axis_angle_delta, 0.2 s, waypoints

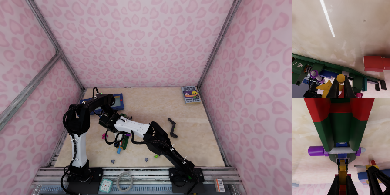R 275 95 79, 40 -8 -91, 20 98 1, 13. L 335 156 46, -31 -38 -87, 95 -18 -27, 10. Camera -114 -80 884, 64 1 -77, 0 -100 -2

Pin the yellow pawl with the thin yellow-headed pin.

right position: -0.3 -0.1 -0.1; rotation: -0.54 0.67 0.51 0.8; gripper: 0.0
left position: 0.0 0.0 0.0; rotation: 0.21 0.97 0.11 0.1; gripper: 0.0
